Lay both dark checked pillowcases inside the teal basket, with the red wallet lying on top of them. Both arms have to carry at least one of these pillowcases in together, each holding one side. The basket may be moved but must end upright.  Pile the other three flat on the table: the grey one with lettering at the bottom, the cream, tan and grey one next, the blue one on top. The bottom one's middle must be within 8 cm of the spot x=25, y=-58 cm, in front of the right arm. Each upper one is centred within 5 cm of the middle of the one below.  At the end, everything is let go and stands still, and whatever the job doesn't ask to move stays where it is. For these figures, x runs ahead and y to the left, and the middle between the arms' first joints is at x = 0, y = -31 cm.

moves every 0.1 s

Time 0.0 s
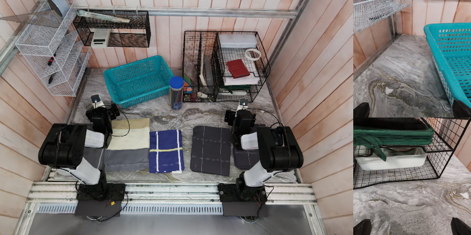C558 R584708389526538589597490476087 L412703392468525591594499534088

R499485498500499502500 L500484499502502501500
R498470496500499503500 L500468498503504502500
R495458485493497507500 L502446493502508505500
R494454475486496510500 L504432490500512508500
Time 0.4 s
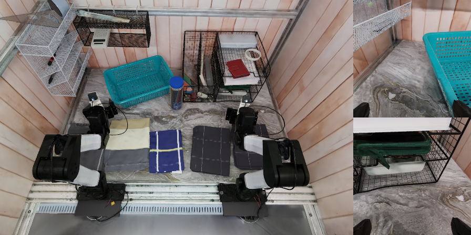C558 R584702388524539589597492477087 L411696391469523592595499532088

R491478459473495513493 L514445493491518511500
R488509445460494514493 L524469496481523514500
R484544432452493515482 L538512501469528516500
R481557423450492515486 L546540501463531517500
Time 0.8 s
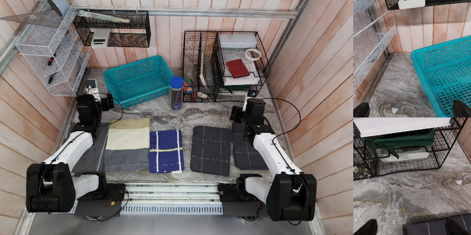C558 R580693376512563577599500484071 L417678391485528595598514512088

R479558416453493515479 L552538502465532518500
R478551416456493515485 L555526503469534518500
R479541422460494515480 L554509505475534518500
R480535427463495515487 L552503506478534517500
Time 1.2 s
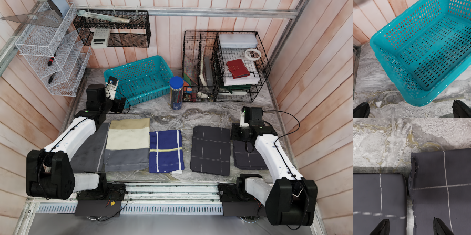C558 R574709354496590544599509489044 L432685393506555584592529474088

R483525441471496512489 L554509507478533517492
R486518453477497510495 L555516507477533517492
R491511469485498506500 L556521508477533517486
R494507479490499504500 L556523509477533517490
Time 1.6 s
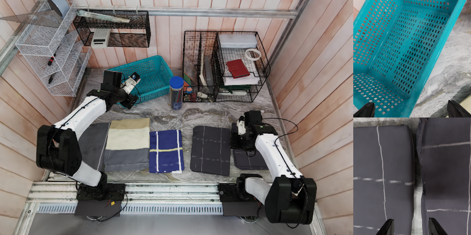C558 R571714344487596526598516488037 L450689399519573565572534440074

R496505486494499502500 L553521508478532516487
R497503489496499502500 L550520506479530515492
R498503490496499502500 L537516500483524512493
R498503491496499501500 L526513495486519509500
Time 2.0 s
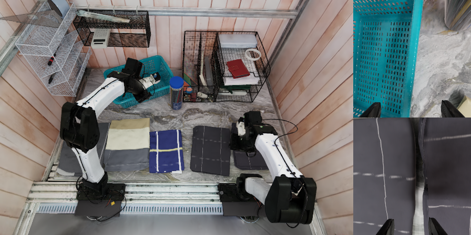C558 R570714342486596524598517488037 L465694404523586546548531418062

R499502492 L512508490490512505500
R499502495 L505503491493507503500
R500501497 L503501492495504501500
L504499495497503500500
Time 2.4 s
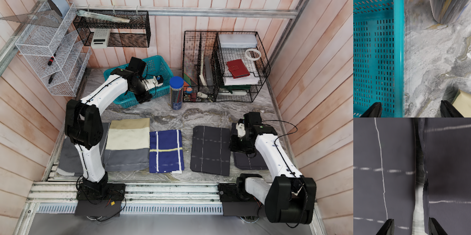C558 R570715340486597521598517488037 L466696403521589540542528414062

L505499497498503499500
L505499498498503499500
L505499499
L504499499
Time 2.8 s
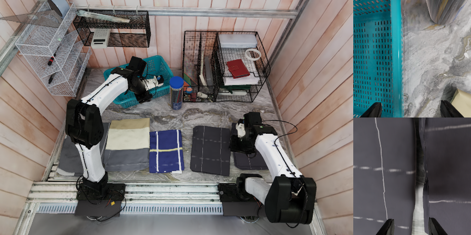C558 R570715340486597521598517489037 L467696402522590538540527412062

L502500499
hold
hold
hold
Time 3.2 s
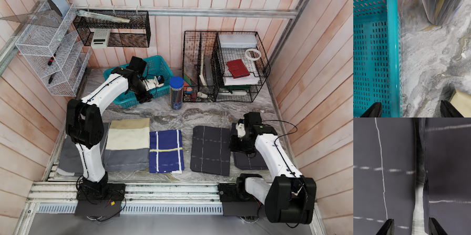C558 R570715340486597521598517489037 L467696402523590537539526412062

hold
L498501506
L496503512
L492511521
L490519525
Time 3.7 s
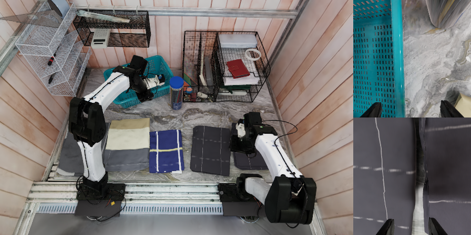C558 R570715340486597521598517489037 L468698405524590537538526411062

L487529524500500500492
L488533521501500500492
L493532517503500499489
L495532513503500499493
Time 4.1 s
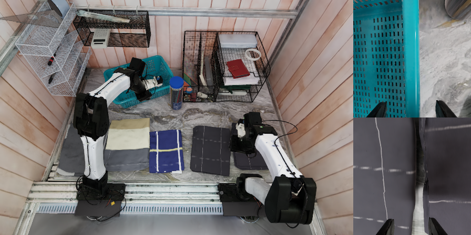C558 R570715340486597521598517489037 L465707411523590536539525411050

L495528509502500499494
L495522508
L495513506502500499460
L496508504501500500460
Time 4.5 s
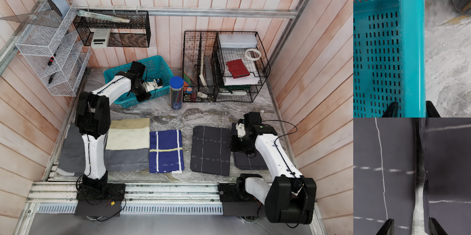C558 R570715340486597521598517489037 L465712413524590537538526411019

L497506502501500500474
L496507501500499500490
L496507501500499500490
L496506501500499500490
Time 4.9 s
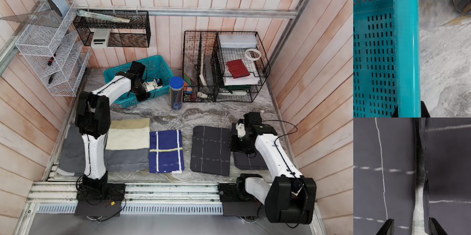C558 R570715340486597521598517489037 L465712413524590537538527411011

L497506500
L497506500
L497506499
L497506498
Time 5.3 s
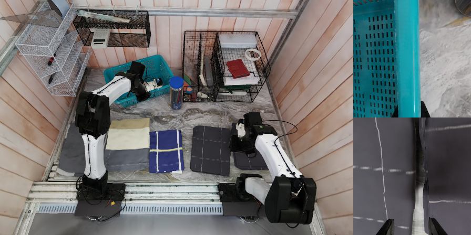C558 R570715340486597521598517489037 L465712414525589538538527412011

L497506498
L497506497
L497505497
L497506497
L497497498
L497489499500499500490
L498472499501498500490
L499455500503497500490
L500450493502491500490
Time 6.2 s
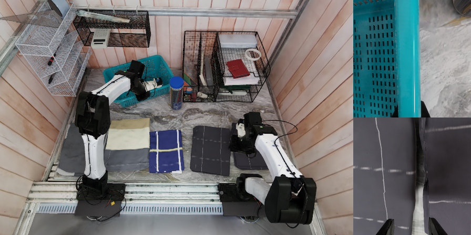C558 R570715340486597521598517489037 L464711413524590536539525411011

L502448488503485500490
L504450483505477500490
L507450480506471500490
L507457479507467500490
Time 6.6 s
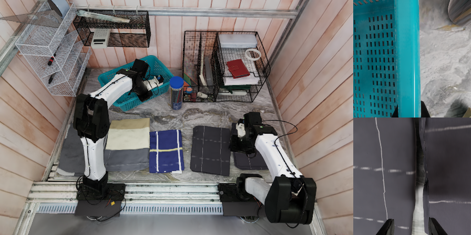C558 R570715340486597521598517489037 L466706408519591536552522417011

L504466480507465500490
L499474480506463501490
L496478479506461502490
L496476477507460503490
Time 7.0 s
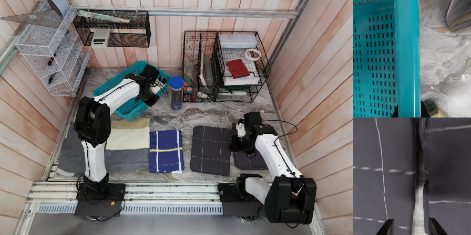C558 R570715340486597521598517489037 L471705399505592538576521439011

L496474474507460503490
L497470468508461503490
L497469462509461503490
L498468453509464503490
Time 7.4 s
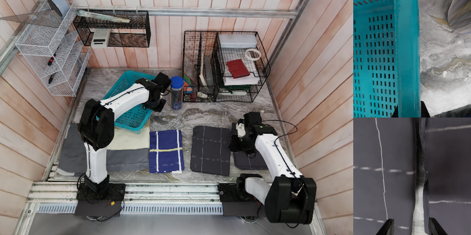C558 R570715340486597521598517489037 L476705388491593537591522466011

L500468447509466504490
L501472444508472504490
L501475444508476505490
L498483451507482506490
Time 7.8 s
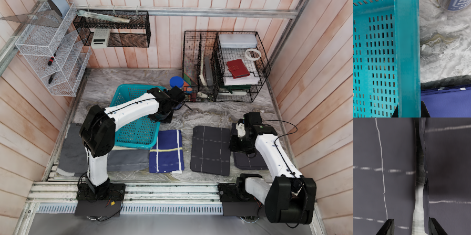C558 R570715340486597521598517489037 L484704371484592535597522486011

L495489459506486507490
L489496475506489507490
L485501486507492507490
L485505493506494506490
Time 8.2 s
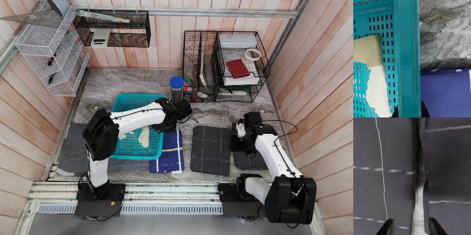C558 R570715340486597521598517489037 L485708362478591535596526493011

L487507497505496504490
L491504498504496502490
L492504498503497501490
L492502496501497501490
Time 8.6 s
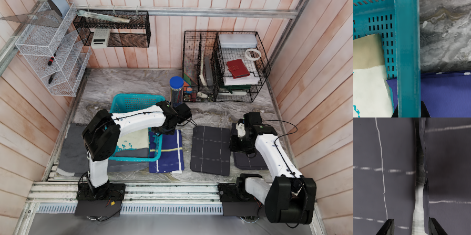C558 R570715340486597521598517489037 L484710362476589538596528495011

L492501496501497501490
L493501496500497502490
L493501496500497502490
L493501496500497502490
L493501496500497502490
L493501496500497502490
L493501496500497502490
L493499496500497501530
L493498496501497501530
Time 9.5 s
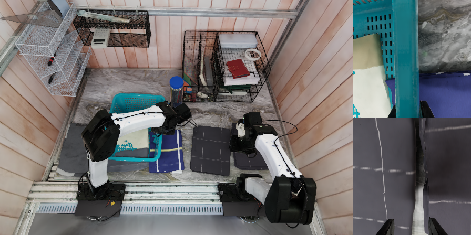C558 R570715340486597521598517489037 L485711362477590538596527495028

L495491496500497502523
L496482498501498503500
L503464498500498502500
L508449498
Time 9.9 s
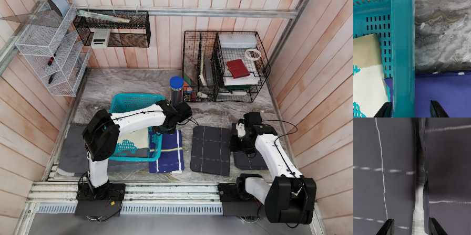C558 R570715340486597521598517489037 L487706363478590538597524497040

L516448494497500496500
L519456487494502491500
L524473477489504483500
L531481474487506475500
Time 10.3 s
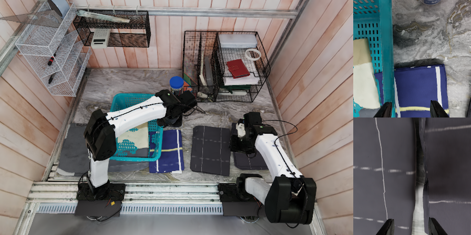C558 R570715340486597521598517489037 L496697362492594532599510495040

L539497473487507475500
L546507474488506476500
L549520475492505483500
L552529474496503488500
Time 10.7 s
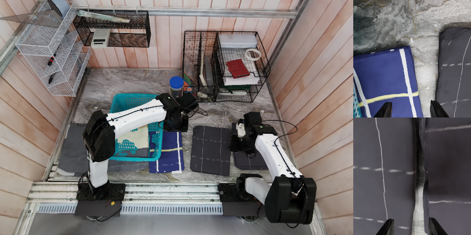C558 R570715340486597521598517489037 L508701354514597520599488489040

L551537475498501494500
L547540478
L535529486501497498500
L525516492502496498500
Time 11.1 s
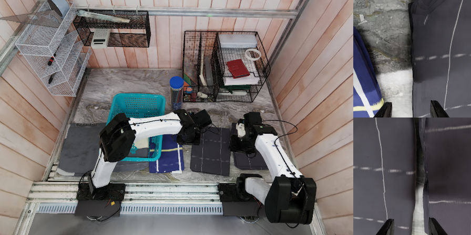C558 R570715340486597521598517489037 L522716346516597516598486487040

L514501499503496498500
L507494502503497499500
L503492502503498500500
L502491502503498500500
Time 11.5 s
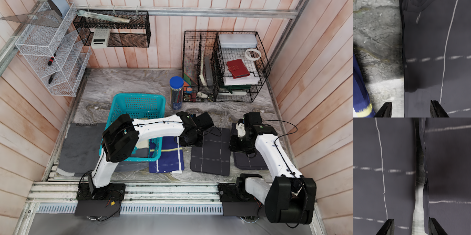C558 R570715340486597521598517489037 L524717346518597516598484489040

L502491501503499501500
L501491501503499501500
L500493501503499501500
L497496500
